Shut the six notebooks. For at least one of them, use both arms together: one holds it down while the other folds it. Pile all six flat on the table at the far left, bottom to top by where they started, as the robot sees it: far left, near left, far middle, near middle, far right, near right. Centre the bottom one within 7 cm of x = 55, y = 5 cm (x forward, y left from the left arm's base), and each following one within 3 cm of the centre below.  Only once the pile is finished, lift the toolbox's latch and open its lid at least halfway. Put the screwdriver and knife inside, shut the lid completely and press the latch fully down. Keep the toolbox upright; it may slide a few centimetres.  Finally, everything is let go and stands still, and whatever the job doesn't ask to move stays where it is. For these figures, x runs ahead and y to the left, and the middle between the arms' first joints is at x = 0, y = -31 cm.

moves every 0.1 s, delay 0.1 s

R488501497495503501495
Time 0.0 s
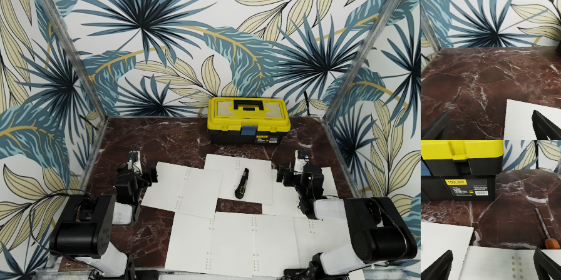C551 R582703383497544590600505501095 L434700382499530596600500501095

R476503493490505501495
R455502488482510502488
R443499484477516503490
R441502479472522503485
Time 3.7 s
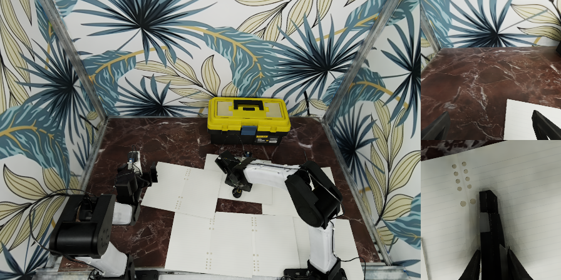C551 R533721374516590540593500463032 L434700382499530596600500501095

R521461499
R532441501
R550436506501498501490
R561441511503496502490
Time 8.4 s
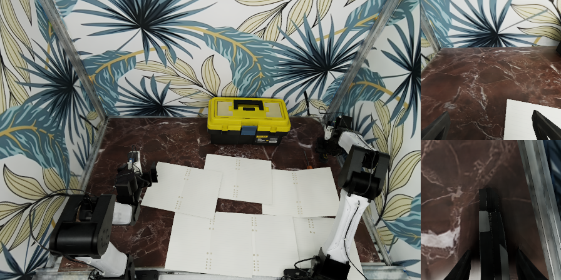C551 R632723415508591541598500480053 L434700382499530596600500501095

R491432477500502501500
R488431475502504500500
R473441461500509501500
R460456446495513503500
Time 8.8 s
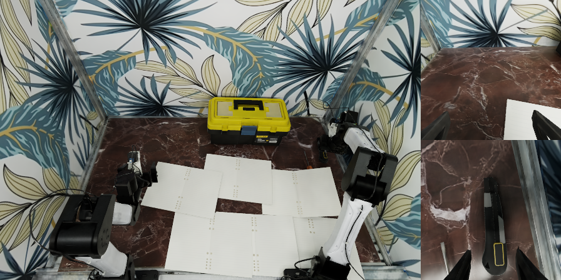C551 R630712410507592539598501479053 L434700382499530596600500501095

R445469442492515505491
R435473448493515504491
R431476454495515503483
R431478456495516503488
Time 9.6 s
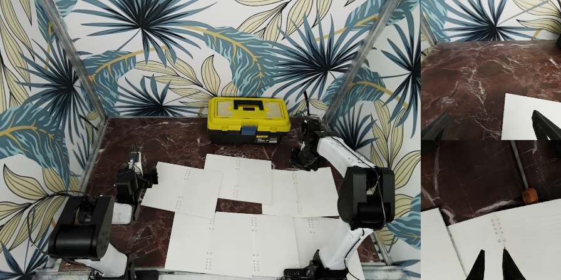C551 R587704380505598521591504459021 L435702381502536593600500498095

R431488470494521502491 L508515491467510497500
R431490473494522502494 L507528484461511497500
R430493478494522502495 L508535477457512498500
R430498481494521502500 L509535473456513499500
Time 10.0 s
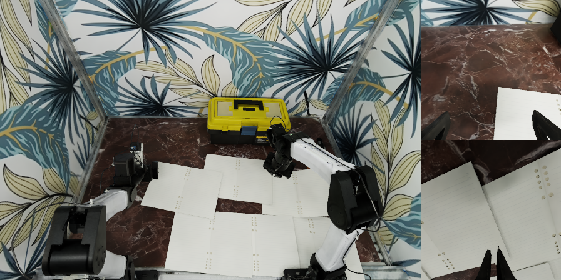C551 R561705372503599513586504448008 L437701383510558581599495491095

R430502481493520502494 L510536472456514500500
R429502482493519502500 L510534469456515501500
R427503483494518502500 L509531468457515502500
R427504483495517502500 L509527467458515502500
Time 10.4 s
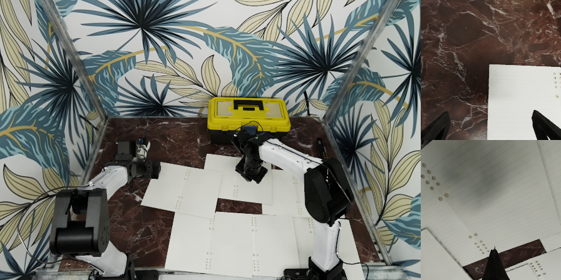C551 R536709368502600506578502437000 L439708381518583552598491481095

R428509482495515502500 L510523466458516503500
R430512483495514501500 L510521465458516504500
R444510486495511500500 L510516466464515503500
R457507487496510499500 L507512466469513504500
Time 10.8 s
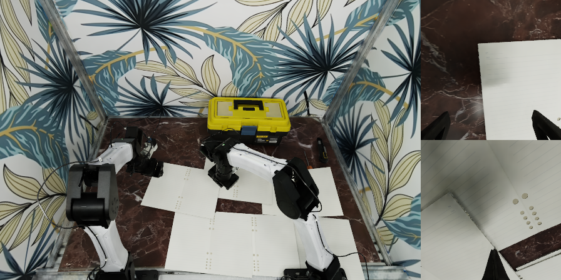C551 R511717365499600502572502430000 L442714378520596517595485473095

R480504490497508498500 L501512468477509503500
R494504493498506498500 L499514475485505502500
R502503494499504498500 L498515480490503502500
R503503495499503498500 L499515484493502501500
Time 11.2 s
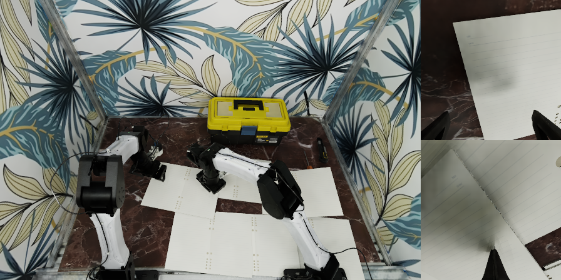C551 R502722363499600500568501426000 L443717374519598500593482468095

R503505495 L499516486493502501500
R502505496 L499516488494502501500
R504509494 L499516490495502501500
R505513493 L499515490495502501500
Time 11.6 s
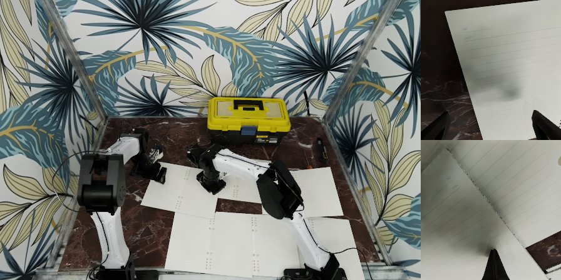C551 R502723363499600500567501426000 L443720373518598497593482468095

R506522492 L500512490495502501500
R507531491498501497500 L500510490496502501500
R508540490498501496500 L500508489495501501500
R510548489497501496500 L500508489495501500500
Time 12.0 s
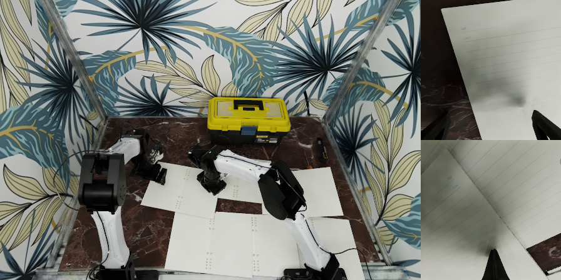C551 R502723363496600502567504426000 L443722373518598497593482468095

R510548489496501495500 L500508488495501500500
R509546489495501494500 L500508488495501500500
R508545490495501493500 L500508489495501500500
R509546489495501493500 L500508489495501500500
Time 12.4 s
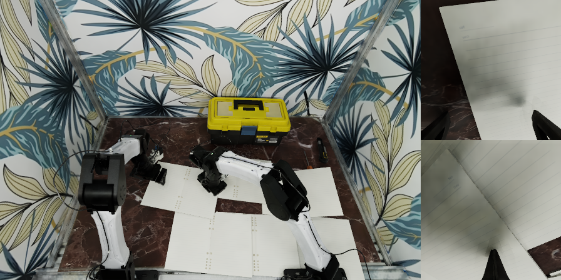C551 R502723363493600504566508426000 L443722373518598497593482468095

R512547487494501491500 L500508490496501500500
R513546486493500491500 L500508490496501500500
R513545487493500491500 L500508490496501500500
R514546485493500491500 L500508490496501500500
R514546485493501491500 L505509494494504500500
R514546486493501491500 L510509498493506500500
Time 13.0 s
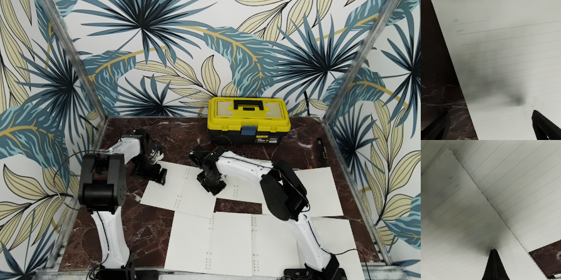C551 R501723364492600505566509426000 L442722373518598497593482468095

R512545487493500491500 L515509497493506499500
R512545487493500491500 L520508494493505497500
R514546485493500491500 L525508492495503495500
R514546485493501491500 L528508491495502494500
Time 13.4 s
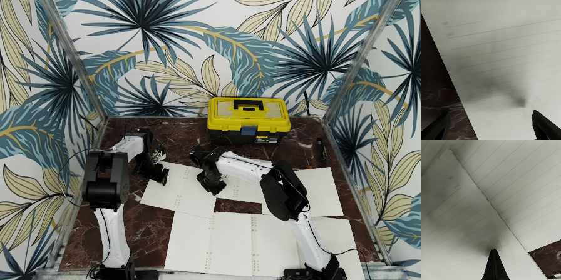C551 R501723364492600505566509426000 L443722373514599493592484465095

R514546485493501491500 L535506488494502489500
R513545487493500491500 L541505484492502485500
R512545487493500491500 L536504484493501485500
R513545486493500491500 L531503485493500487500
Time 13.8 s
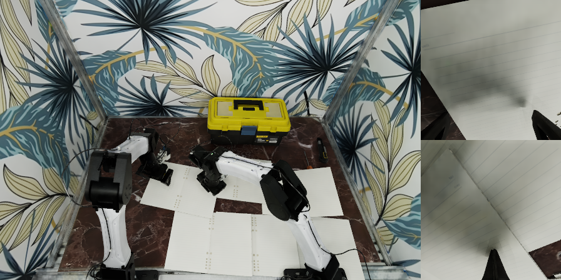C551 R501723364492600505566509426000 L448722373514599493591484462095

R514546485493501491500 L531502486493501486500
R514546485493501491500 L531500487494501486500
R514546486493501491500 L532494487494501486500
R512545487493500491500 L532489488495501486500
R512545487493500491500 L533483489494501486500
R514546485493500491500 L534478490494501486500
R514546486493501491500 L536471490496501485500
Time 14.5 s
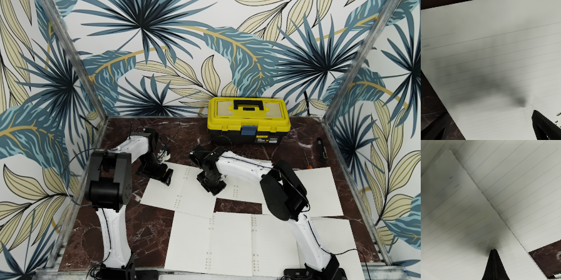C551 R501723364492600505566509426000 L448721373514599493592484463095

R514546485493501491500 L537468491498501485500
R513545486493500491500 L538467491502501484500
R513545486493500491500 L539464491505501482500
R513545486493500491500 L540465489509501481500
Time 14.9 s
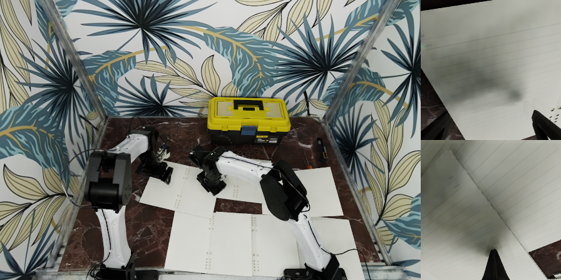C551 R501723364492600505566509426000 L448718373514599494592484464095

R514546485493501491500 L540470488510501480500
R514546485493501491500 L540475488510501479500
R513546486493500491500 L540478487510501478500
R512545487493500491500 L540481486509501478500
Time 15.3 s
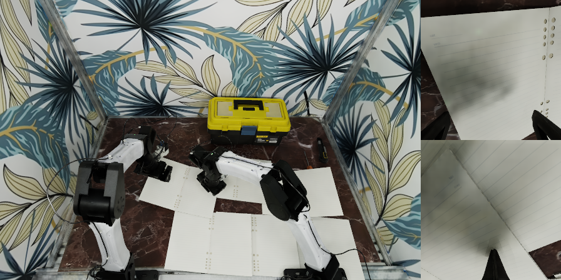C551 R501723364492600505566509426000 L449713373517598509592487463095

R513545486493500491500 L541481485509501478500
R514546485493501491500 L541482484508501477500
R514546485493501491500 L541483483507500476500
R513546486493500491500 L541483482504500474500
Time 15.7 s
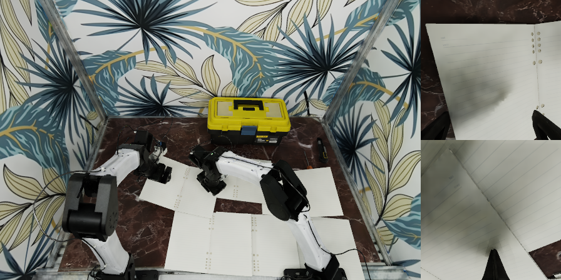C551 R501723364492600505566509426000 L450710373521594526593489465095

R512545487493500491500 L541483481502500472500
R513545486493500491500 L540483481499499469500
R514546485493501491500 L539484481497499466500
R514546485493501491500 L538484481495498464500
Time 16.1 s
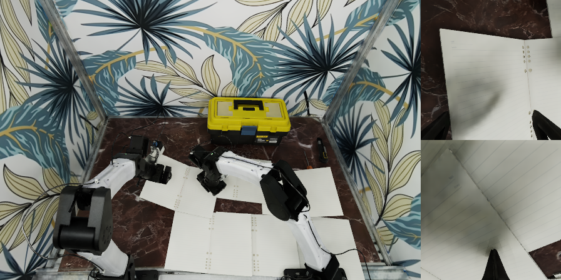C551 R501723364492600505566509426000 L451707373528588538594483470095

R513546486493500491500 L537485481494498462500
R512545487493500491500 L535485480493498461500
R513545486493500491500 L533486479492499459500
R514546485493500491500 L528487480493499459500
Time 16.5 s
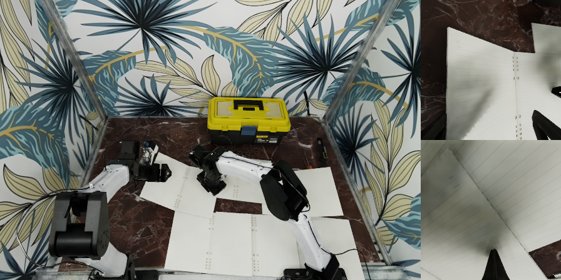C551 R501723364492600505566509426000 L454706371545580541590461478095

R514546485493501491500 L513483493497496464500
R513546486493501491500 L497480509504491470500
R512545487493500491500 L491479517508490474500
R513545486493500491500 L494483515508494481500
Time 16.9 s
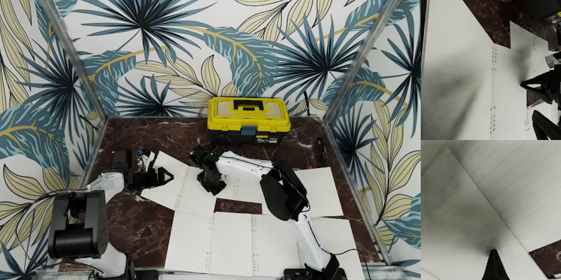C551 R501723364492600505566509426000 L457706367565565540574434487095

R514546485493500491500 L498484513507497488500
R514546485493501491500 L503483510506500492500
R513546486493501491500 L503485507505501495500
R512545487493500491500 L502488505504501496500
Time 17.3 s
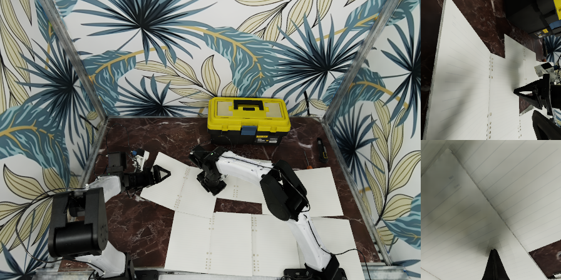C551 R501723364492600505566509426000 L456705369569557545568427488095

R513545486493500491500 L501489504504500496500
R513546485493500491500 L501490504503500497500
R513546485493500491500 L500492503
R513546485493500491500 L499495502
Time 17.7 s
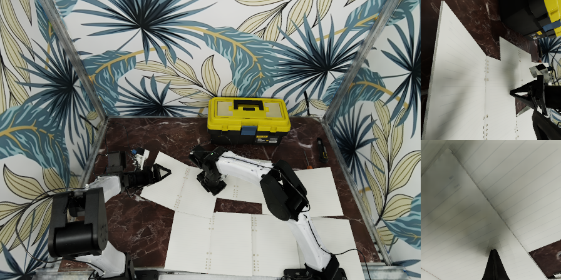C551 R501723364492600505566509426000 L457703370571554546565425487095

R513546486493501491500 L499496501
R513546486493500491500 L499497501
R513546486493500491500 L499497501
R514546485493500491500 L499497501
R514546485493501491500 L499498501
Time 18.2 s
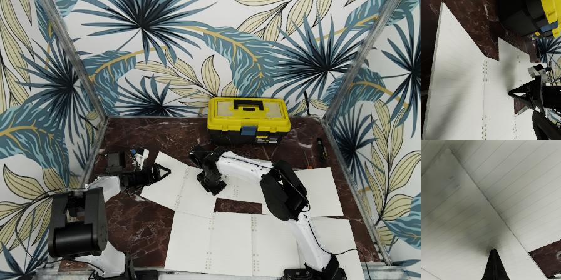C551 R501723364492600505566509426000 L457702370571553546564425486095

R513546486493501491500
R512545487493500491500
R513545486493500491500
R518542483488500491500 L494502509503497502500
R523537481484501491500 L489505517506495504500
R522537481484501491500 L490505517506495504460
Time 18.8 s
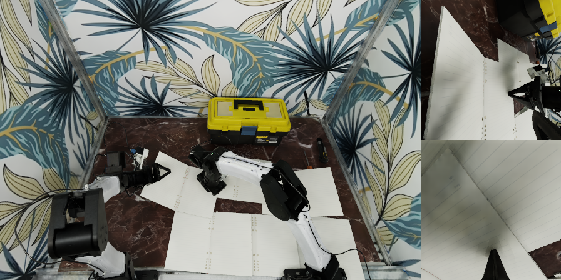C551 R501723364492600505566509426000 L456702370571553546564425486095

R521537479485500491500 L492507512503496504460
R520538479487499489500 L496509506501497502460
R520538479489499489500 L497510503499498502460
R520537480489499489500 L497511501498498501460
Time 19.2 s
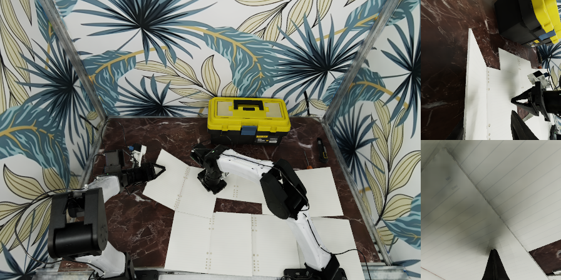C551 R501723364490600501565507425000 L454700374569551552567428483036

R520538480489499489500 L498512500497498501473
R520538479489499489500 L498511499497499501490
R520537479490499489500 L502506497
R520538480490499489500 L503504497
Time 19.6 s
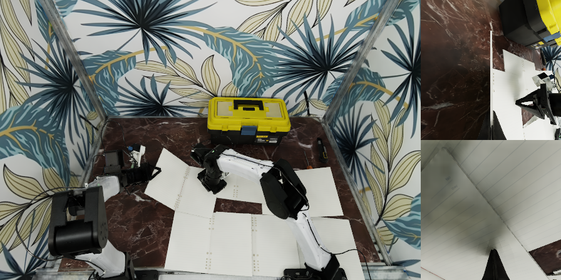C551 R501723364490599501565507425000 L453702375566552554569429484002

R520538479490499488500 L503504497
R520534480490499494500 L507501496499501503499
R519529482491500499500 L510498496500500508499
R519529482491500504500 L515493494502500516499
R519530482491500505500 L521488493504500523499
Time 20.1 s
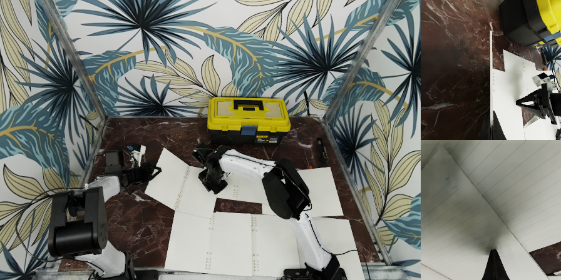C551 R501723364485599501565511425000 L454701375565554554571431483002

R520533479490500504500 L523488491504499527499
R521534478490499503500 L523489490504499529499
R522535477490499503500 L524491490503500529499
R523537476490500502500 L524493490503500529499
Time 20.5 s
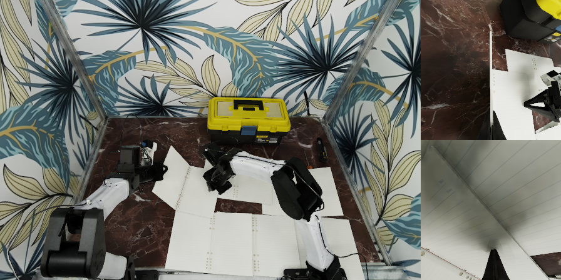C551 R502722364468595501562521424000 L461696374549565559586454479002

R522537477490499498500 L524496489503499529499
R521536477490499492500 L523498488503499529499
R523537478490499488500 L522501488503499529499
R524537478491500486500 L522503488503499529499
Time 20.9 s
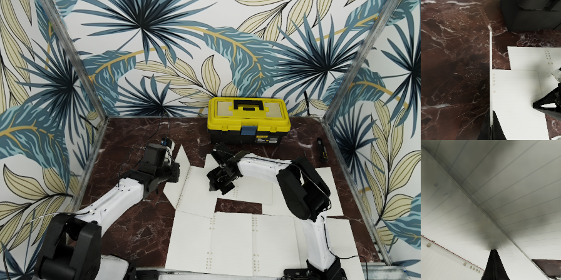C551 R502722364457590500558528424000 L469693373528572564596483476002

R524537478491500486500 L522506488503498530499
R524537478491499486500 L521508489503498530499
R524537478491500486500 L516509490502498526499
R524537478491500486500 L511509491501498521499
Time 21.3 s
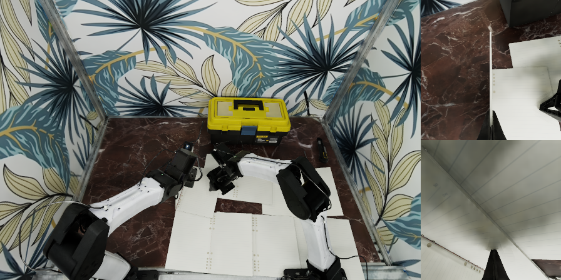C551 R502722364457590500558528424000 L478693370507572569596514476002

R517525485494499490500 L503508493499498513499
R509513492497499495500 L498507494498498508499
R513502495498500498500 L483505500497497505499
R517492497498502500500 L473503505497496505499
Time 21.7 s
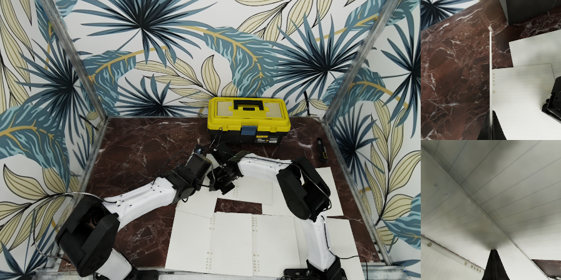C551 R502722364456590500558528424000 L481694370499570571594525476002

R531483496497504493500 L454501514497495507499
R544475495496506485500 L434499523498493509499
R542466494497505485500 L421498530498492512499
R532457495499503489500 L424497530499494512499
